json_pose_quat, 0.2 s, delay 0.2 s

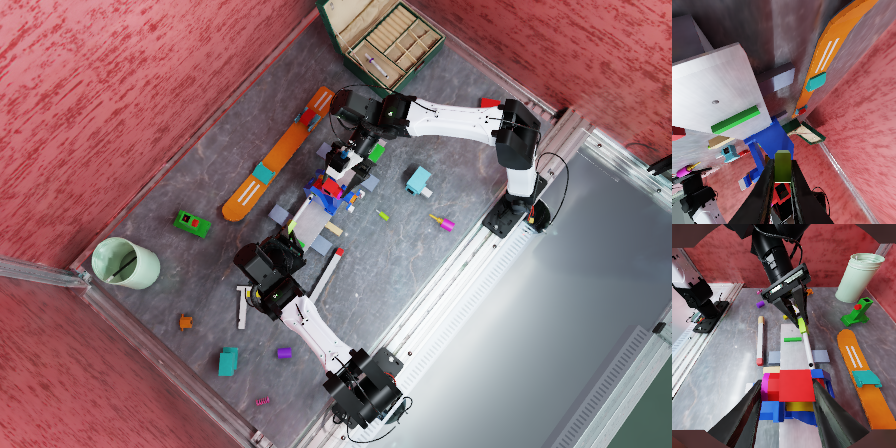R 356 4 185, -7 87 -49, 100 7 -2, 47. L 380 152 131, 42 -66 -62, 86 9 50, 14. Camera 149 255 1323, 13 -16 -98, -77 -64 0
{"right": {"position": [0.356, 0.004, 0.185], "rotation": [0.374, -0.593, -0.626, -0.340], "gripper": 0.047}, "left": {"position": [0.380, 0.152, 0.131], "rotation": [0.429, 0.672, 0.599, -0.068], "gripper": 0.014}}

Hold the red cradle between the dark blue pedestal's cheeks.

{"right": {"rotation": [0.375, -0.593, -0.626, -0.339], "gripper": 0.002}, "left": {"position": [0.381, 0.148, 0.135], "rotation": [0.430, 0.675, 0.594, -0.083], "gripper": 0.000}}
